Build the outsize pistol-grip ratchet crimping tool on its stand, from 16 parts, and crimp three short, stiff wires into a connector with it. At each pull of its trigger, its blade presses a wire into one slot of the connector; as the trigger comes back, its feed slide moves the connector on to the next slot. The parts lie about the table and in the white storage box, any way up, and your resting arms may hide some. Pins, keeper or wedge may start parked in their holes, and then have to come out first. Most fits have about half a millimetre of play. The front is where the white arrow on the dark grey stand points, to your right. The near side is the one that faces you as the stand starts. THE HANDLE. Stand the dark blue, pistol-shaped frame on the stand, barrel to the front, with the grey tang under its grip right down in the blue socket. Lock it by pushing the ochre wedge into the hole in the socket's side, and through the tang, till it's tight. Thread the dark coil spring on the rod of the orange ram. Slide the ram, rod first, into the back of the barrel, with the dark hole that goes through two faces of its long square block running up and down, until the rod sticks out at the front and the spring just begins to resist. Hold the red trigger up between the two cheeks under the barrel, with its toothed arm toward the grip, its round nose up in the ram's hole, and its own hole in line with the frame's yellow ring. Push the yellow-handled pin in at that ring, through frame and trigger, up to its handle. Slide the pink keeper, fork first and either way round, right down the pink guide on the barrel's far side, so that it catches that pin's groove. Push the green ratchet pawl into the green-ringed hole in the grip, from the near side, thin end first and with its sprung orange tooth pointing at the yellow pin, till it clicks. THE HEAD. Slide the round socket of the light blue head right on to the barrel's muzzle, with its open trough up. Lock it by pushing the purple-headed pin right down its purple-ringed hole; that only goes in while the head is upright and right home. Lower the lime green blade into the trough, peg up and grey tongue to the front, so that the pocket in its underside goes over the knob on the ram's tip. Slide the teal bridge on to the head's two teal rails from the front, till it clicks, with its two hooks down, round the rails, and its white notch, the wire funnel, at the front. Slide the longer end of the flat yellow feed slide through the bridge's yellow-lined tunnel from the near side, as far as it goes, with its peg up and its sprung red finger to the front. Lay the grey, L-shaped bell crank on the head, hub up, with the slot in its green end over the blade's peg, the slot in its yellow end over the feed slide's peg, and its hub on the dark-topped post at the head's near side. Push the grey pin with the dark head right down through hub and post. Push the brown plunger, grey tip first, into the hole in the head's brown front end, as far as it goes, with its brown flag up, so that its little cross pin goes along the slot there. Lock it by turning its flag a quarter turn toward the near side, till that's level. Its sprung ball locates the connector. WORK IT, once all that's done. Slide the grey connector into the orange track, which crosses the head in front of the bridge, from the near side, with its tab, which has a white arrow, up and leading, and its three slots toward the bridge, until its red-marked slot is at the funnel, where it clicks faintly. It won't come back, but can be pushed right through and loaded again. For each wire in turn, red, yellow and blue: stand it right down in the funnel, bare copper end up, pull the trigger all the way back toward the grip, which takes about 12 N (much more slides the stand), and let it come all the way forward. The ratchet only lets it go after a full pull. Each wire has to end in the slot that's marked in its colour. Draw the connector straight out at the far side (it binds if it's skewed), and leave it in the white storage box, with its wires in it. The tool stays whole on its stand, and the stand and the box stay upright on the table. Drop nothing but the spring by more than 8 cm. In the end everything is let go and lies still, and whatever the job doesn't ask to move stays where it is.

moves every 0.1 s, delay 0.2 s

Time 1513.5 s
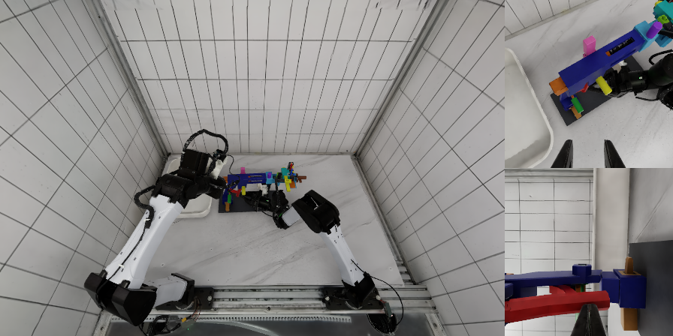C549 R485705385407498536499600501000 L473650362533574559588498453021

R472482486503495503500
R475483486503495503500
R477484486503494503500
R478484486503494503500
R478484486503494503500
